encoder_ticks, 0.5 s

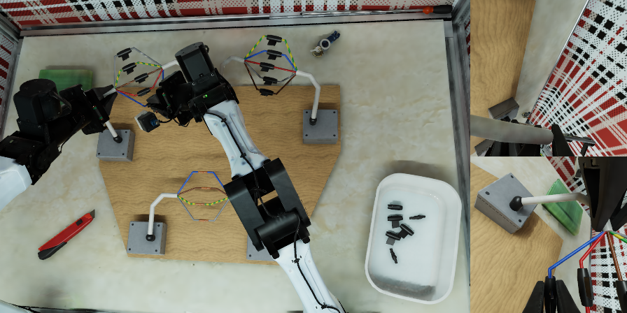R joints 26 139 111 -18 -46 -87, 490 64 103, 13 86 -49, 69 27 67, 10. L joints -14 106 72 -3 11 -117, 499 148 152, 72 -37 -59, 69 29 66, 10. Camera 123 -238 942, 26 14 -95, 0 -99 -14
2343,3633,3316,1848,1520,1063,10,1891,3252,2866,2011,2170,714,10

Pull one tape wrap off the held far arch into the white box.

2319,3601,3289,1822,1455,1029,0,1891,3251,2866,2009,2168,714,0
